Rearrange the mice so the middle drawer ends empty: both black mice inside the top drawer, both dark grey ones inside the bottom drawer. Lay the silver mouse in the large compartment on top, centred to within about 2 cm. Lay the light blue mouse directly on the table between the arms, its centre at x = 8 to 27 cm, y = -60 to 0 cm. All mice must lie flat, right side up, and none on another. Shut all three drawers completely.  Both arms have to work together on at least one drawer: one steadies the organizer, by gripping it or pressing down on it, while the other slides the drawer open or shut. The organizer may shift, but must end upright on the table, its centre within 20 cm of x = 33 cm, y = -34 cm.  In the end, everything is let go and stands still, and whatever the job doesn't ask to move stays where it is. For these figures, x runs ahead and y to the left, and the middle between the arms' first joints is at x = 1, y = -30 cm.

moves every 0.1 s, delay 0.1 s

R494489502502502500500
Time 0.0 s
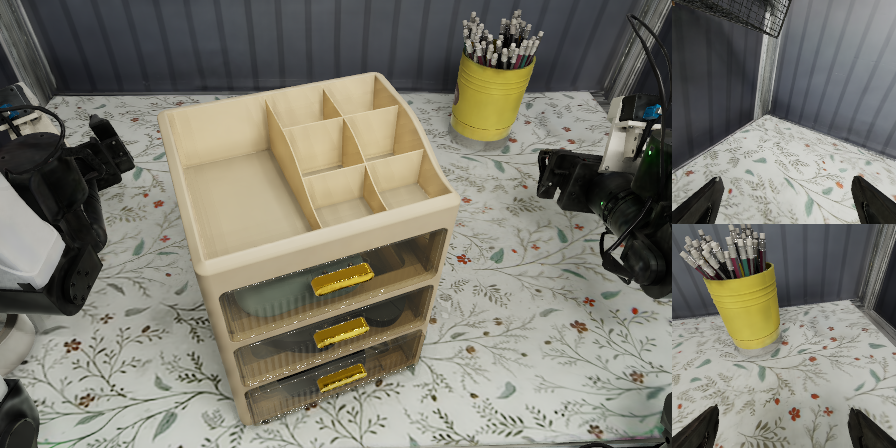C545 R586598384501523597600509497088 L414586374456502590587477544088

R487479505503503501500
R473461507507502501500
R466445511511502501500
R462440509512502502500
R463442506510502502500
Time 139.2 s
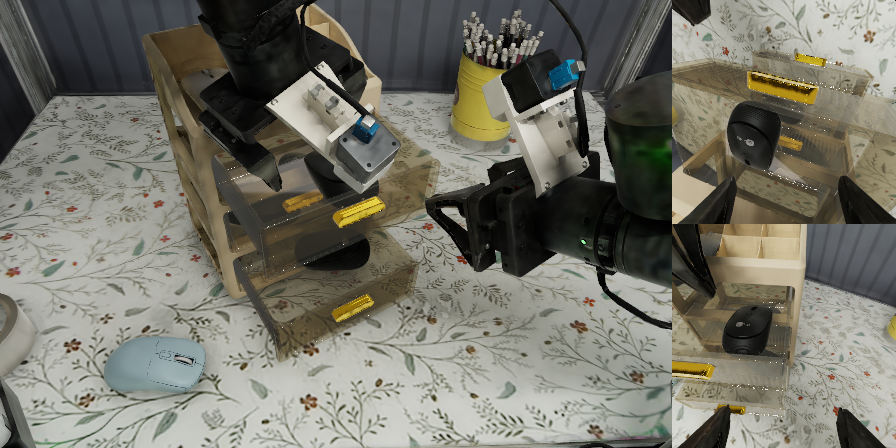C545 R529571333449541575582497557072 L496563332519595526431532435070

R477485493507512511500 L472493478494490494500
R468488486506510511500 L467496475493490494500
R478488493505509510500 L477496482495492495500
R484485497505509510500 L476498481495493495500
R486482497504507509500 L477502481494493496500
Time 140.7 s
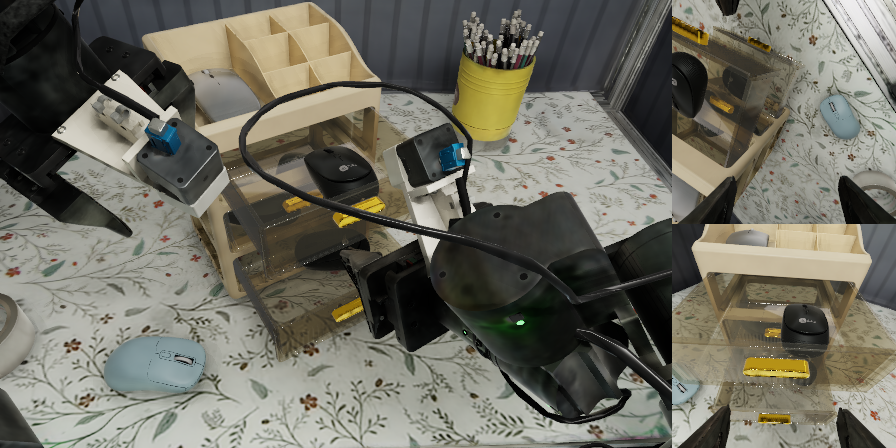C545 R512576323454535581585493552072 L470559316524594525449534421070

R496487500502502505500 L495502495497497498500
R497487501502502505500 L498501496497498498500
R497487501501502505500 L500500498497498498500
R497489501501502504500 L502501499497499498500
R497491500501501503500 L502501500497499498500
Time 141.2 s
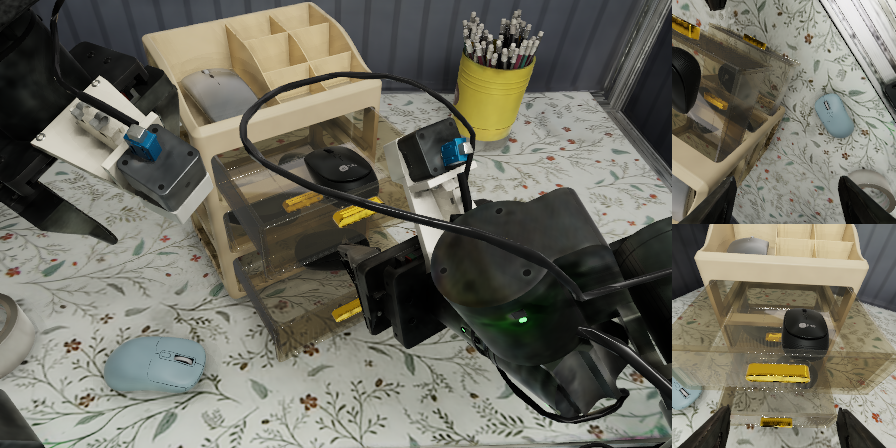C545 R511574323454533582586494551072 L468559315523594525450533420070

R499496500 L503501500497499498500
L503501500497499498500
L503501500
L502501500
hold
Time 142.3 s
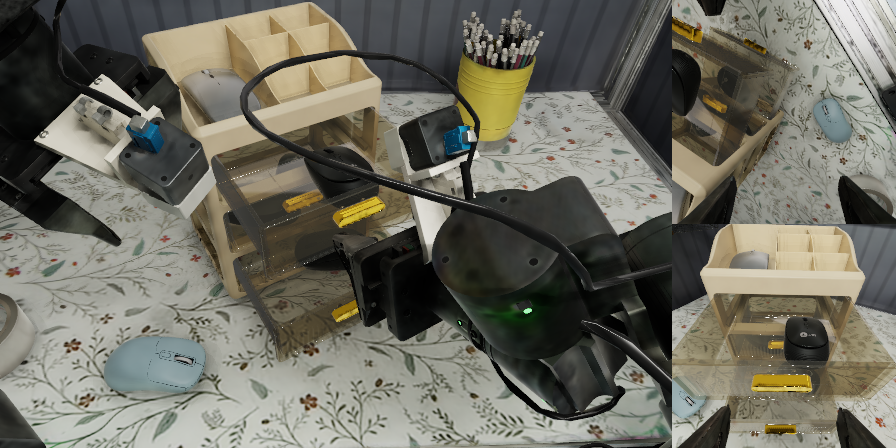C545 R510572324454531583587496550072 L468560315525594522451532419070

R470501531500494500500
R475497521500493501500
R474494522500493502500
R474494527500494502500
R474495530500496502500
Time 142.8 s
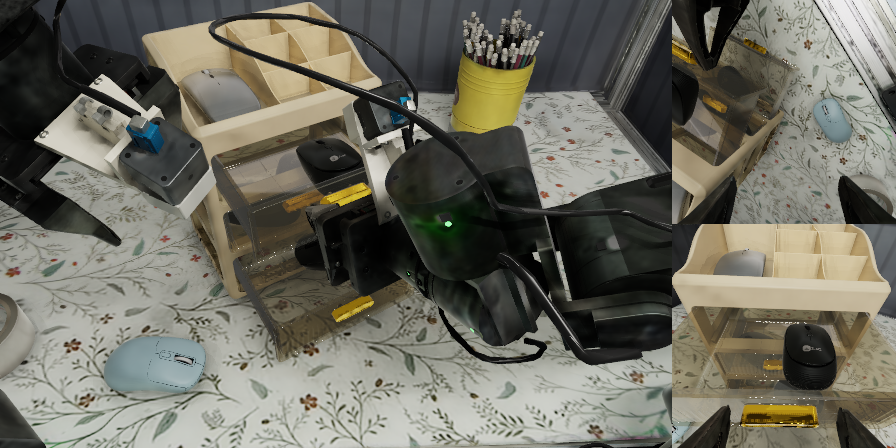C545 R504574334454532583586495550072 L468560315525594522451532419070

R475496534500497502500
R476497535500498502500
R481497527500498502500
R484497521500498502500
R486497515501498502500
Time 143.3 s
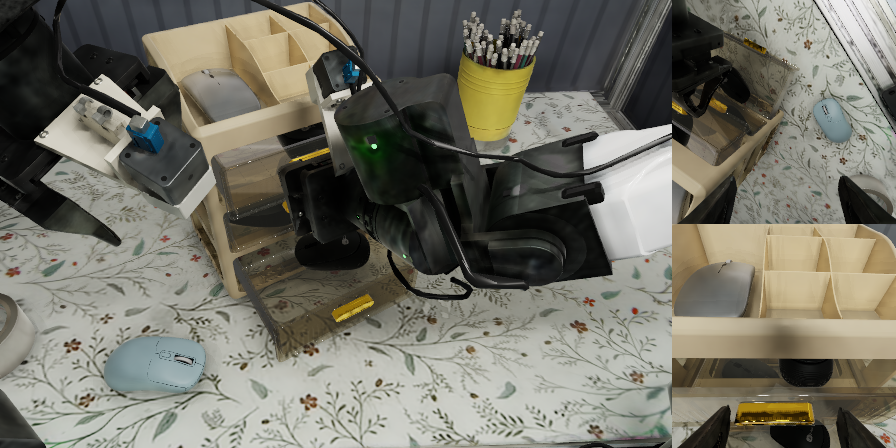C545 R497574349456533583587495548072 L468560315525594522451532419070

R486497514
R487497514
R490497509
R493497506
R494497503
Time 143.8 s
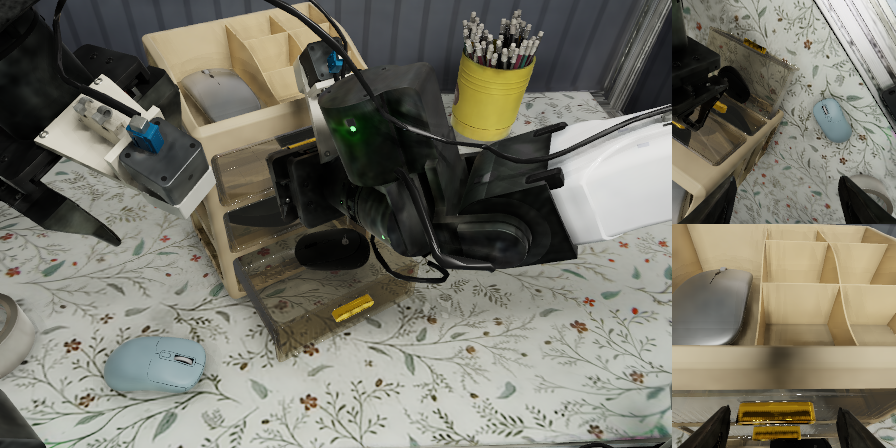C545 R494574353456533584588495548072 L468560315525594522451532419070

R494497503
R495497503
R495497502
R495498502
R496498501
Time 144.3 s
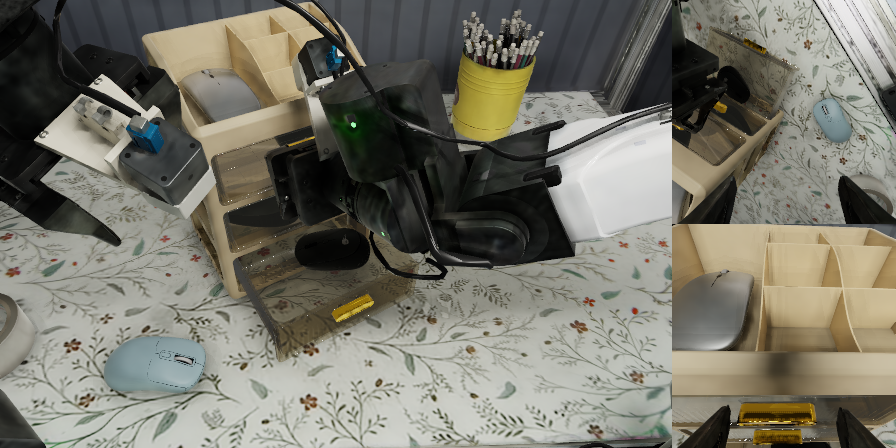C545 R493574354455532583587496549072 L468560315525594522451532419070

R507502490498498497500 L508506505500493501460
R518506479496497495500 L515513510500486501460
R521507477496498494500 L516514511500486501460
R533509478495496493500 L518516513500483501470
R541514481493494491500 L519516514501481500480
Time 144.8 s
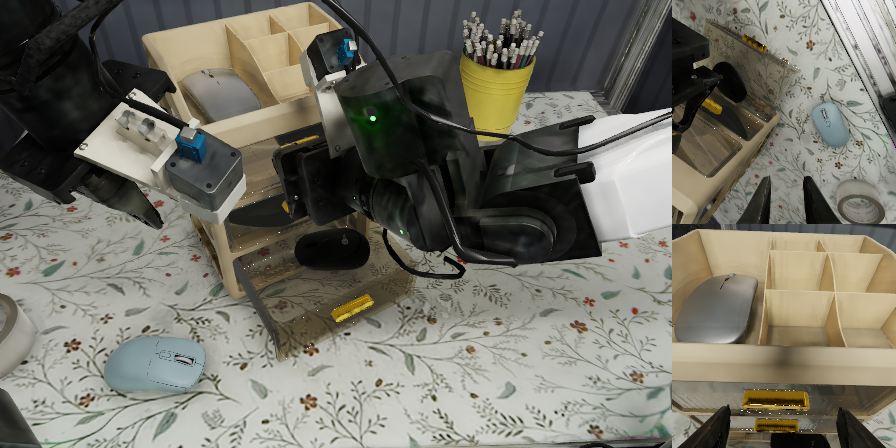C545 R495572351453533582586496551072 L471563315521595521456529415021

R549519483491493490500 L522518513501480500500
R552515485491492491500 L523520514500478500500
R550515485491491491500 L524520516501477500500
R547518484491490490500 L524519516501477499500
R546523484491488492500 L527520519502476498500
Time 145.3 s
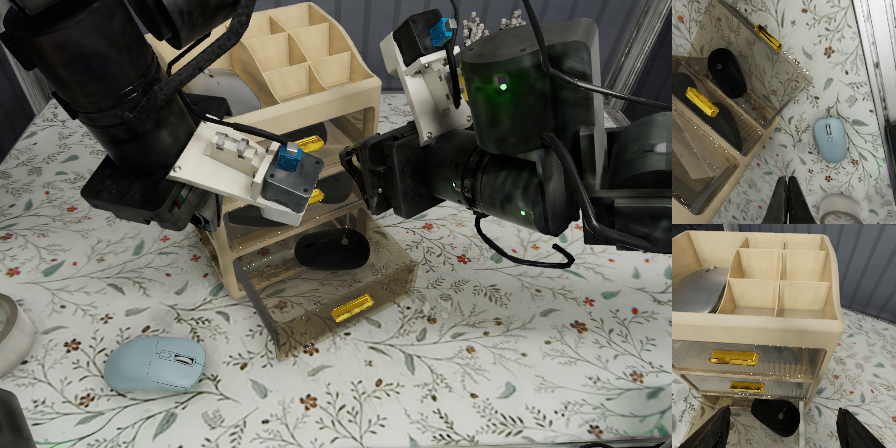C545 R513568348448537577583498556072 L479571320512597523476525406000

R546526484492487493500 L529520521502475498500
R536528485492487494500 L526517519503479497500
R530531489494488495500 L525518520503479498500
R528537494496489497500 L525518520503479497500
R526540496497490497500 L523519519503481498500
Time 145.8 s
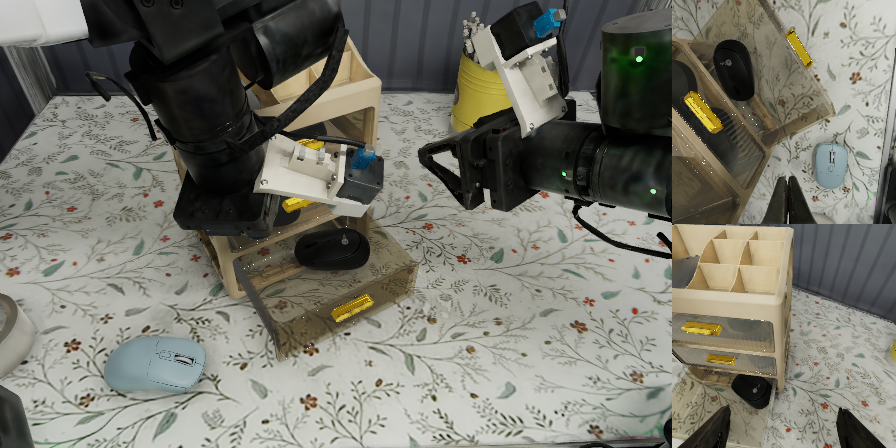C545 R531569349444539573579499561072 L488579326505597523499523403000

R524538496497490499500 L525518521503481497500
R519533496498488500500 L526515522505481496500
R519535496498488501500 L527514523505481496500
R513531494498489501500 L525508520506484496500
R508525492500489501500 L525507521506484496500
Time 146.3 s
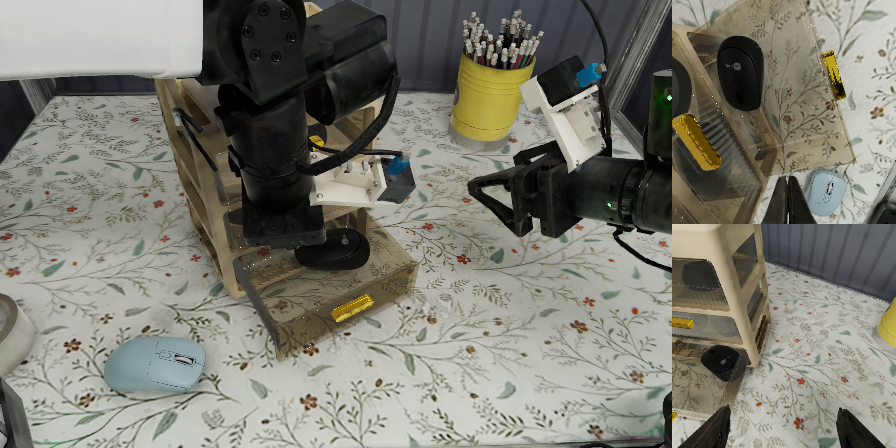C545 R545582353444542571578499562072 L494589333498597523520523405000

R506518493501489501500 L523507519505485496500
R508517495501491501500 L522509519505485497500
R507517495500493501500 L519509516505486497500
R502517493499493501500 L516506514505489498500
R501516492498494501500 L514501511505492497500
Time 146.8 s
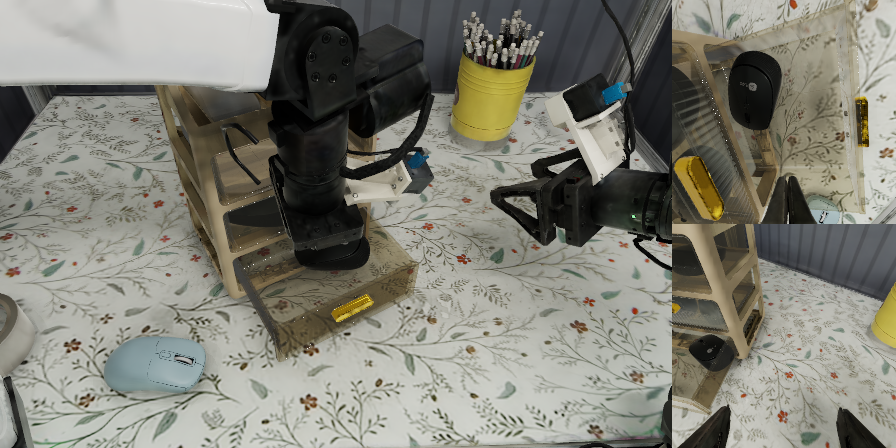C545 R551586355440540570575498566072 L500594338495597523536523410000

R501516492497496501500 L512498509505495498500
R502518492496498501500 L511497508505497498500
R502519492495498501500 L510498507504498498500
R502519493495499501500 L510499507504498499500
R503519493494499500500 L510499507504498499500
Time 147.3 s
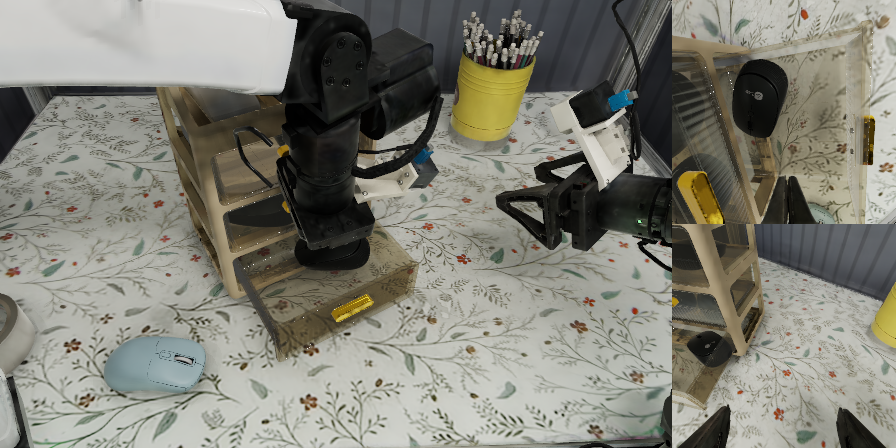C545 R553587356439539569574498567072 L501595340495597524541524412000

R500517492495499500500 L509498507504498499500
R499515491495498501500 L508497506504499499500
R497515490495498501500 L507497505504499499500
R497514490495498501500 L507497505504499499500
R497515490495498501500 L507497505504499499500
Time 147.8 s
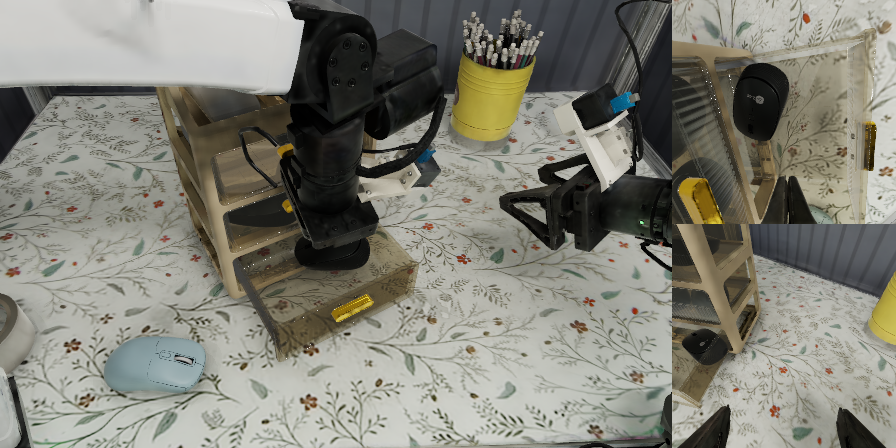C545 R554588356440539569575498566072 L502595340495597524542524412000

R497515491495498501500 L507497505504499499500
R497513492495498501500 L506498504503500499500
R498508494497499501500 L504499503
R499504496 L501499502
R499504497
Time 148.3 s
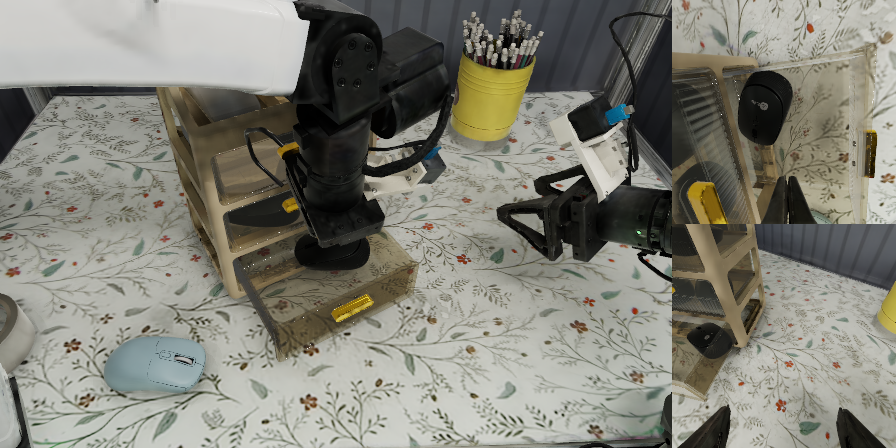C545 R554592354438541567574501568072 L504595342495596527542526413000

R500502499
hold
hold
L499506507507496503500
L498513515514492505500
L499517521520489507500
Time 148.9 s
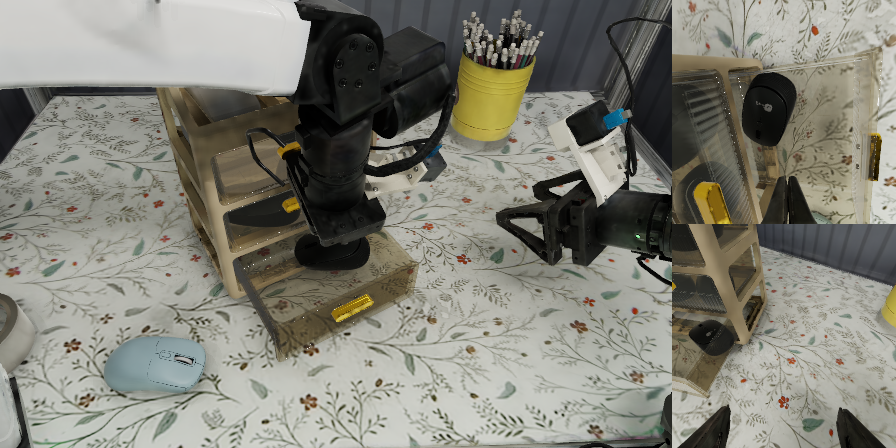C545 R554593354438542566573502568072 L504594343494595530543530415000

L498521524523488508500
L498519526524487508500
L499516528526488507500
L497516528525489507500
L495518526525490508500
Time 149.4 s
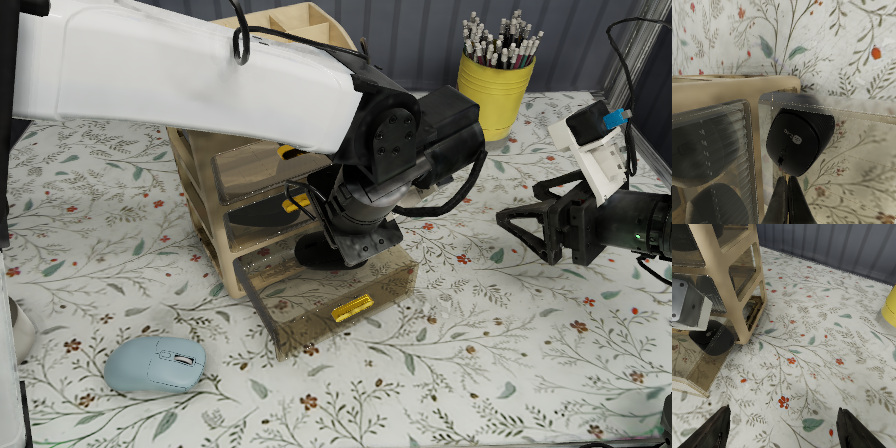C545 R554593354438542566573502568072 L506601350482583553548554431000

L493518520519493508500
L492517514514495508500
L493510508509496506500
L493505504506497504500
L493503501504498503500
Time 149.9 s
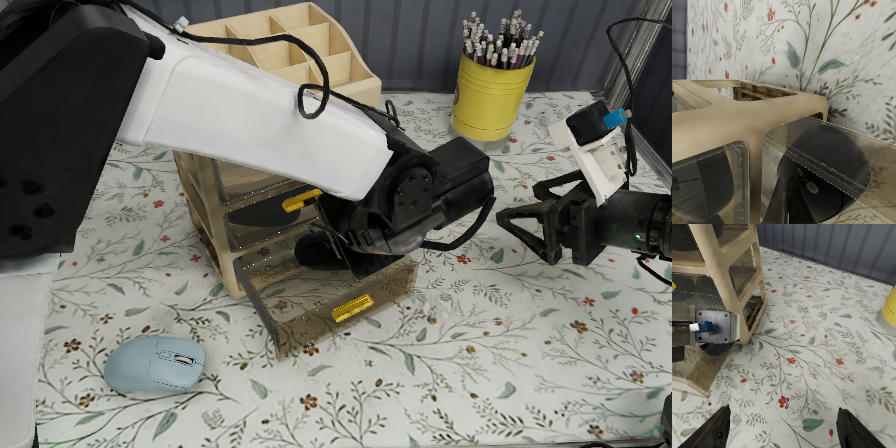C545 R554593354438542566573502568072 L506607356472571565547569445000

L494501500503499502500
L494502499502499502500
L493503499
L493503498
L495502499
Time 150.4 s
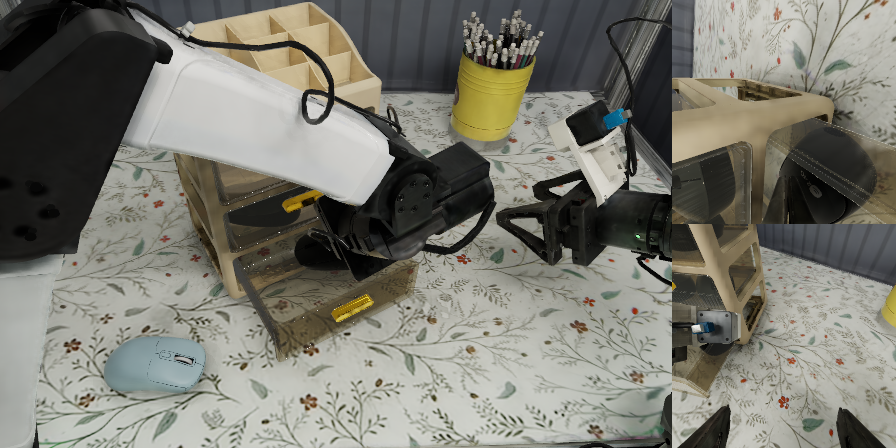C545 R554593354438542566573502568072 L506607357470568567547571448000

L496501507504501505500
L496500515507502508500
L495505517509502509500
L495510517509501510500
L495513514508500509500
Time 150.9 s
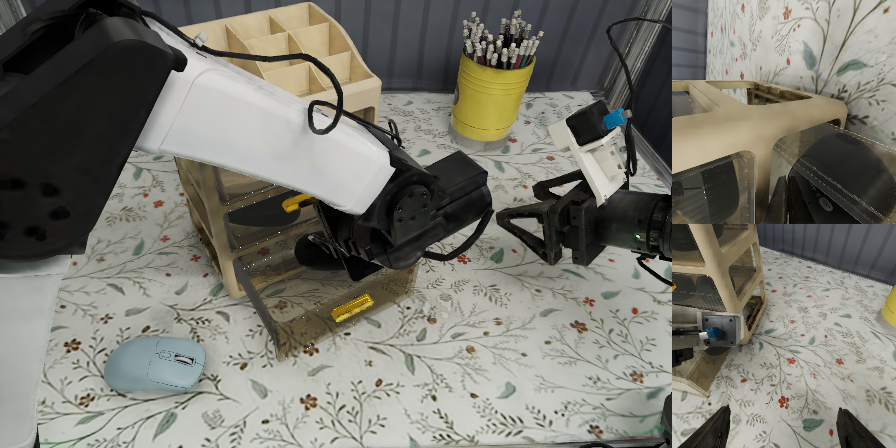C545 R554593354438542566573502568072 L505608359467562571543577452000

L495512513507500508500
L495508510504500505500
L495506507501500503500
L498505503
L500505500499500501500
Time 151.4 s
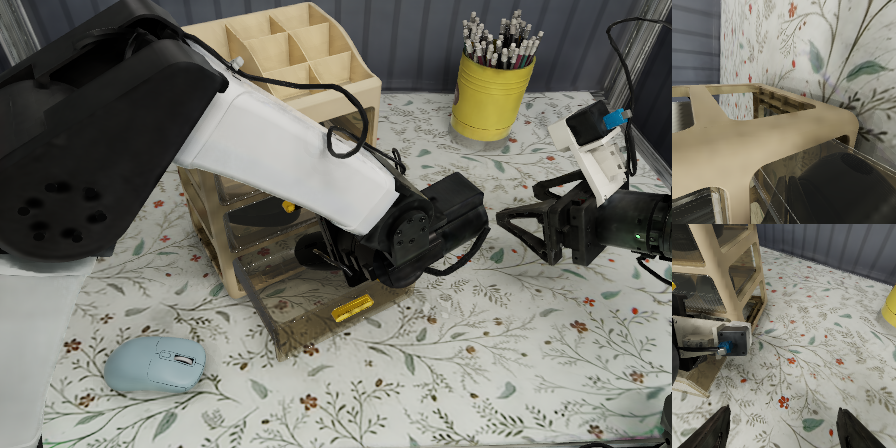C545 R554593354438542566573502568072 L504611361464554576538583458000

L500503502498500499500
L500500503496501498500
L503501502493502494500
L506502499490504491500
L509502497488505487500
L511502494486507485500
L513503492486508485500
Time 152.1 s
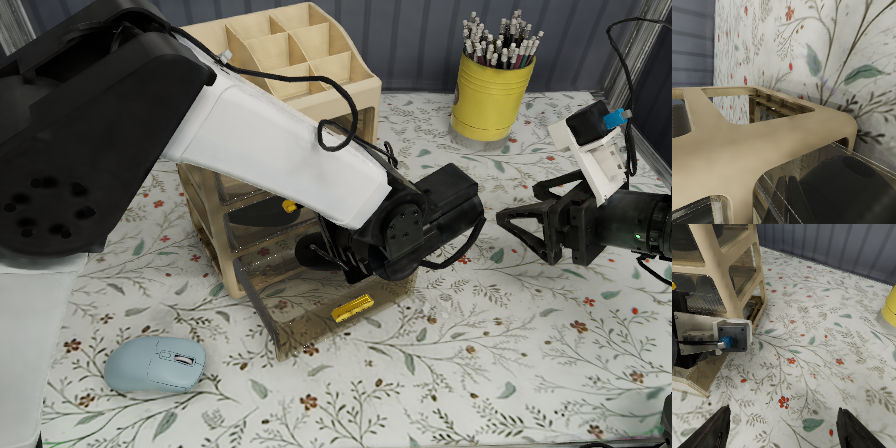C545 R554593354438542566573502568072 L505611362468559574541579455000

L515503492485508484500
L516503492485508484500
L516503491485509484500
L514502490484509485500
L512503489483509486500
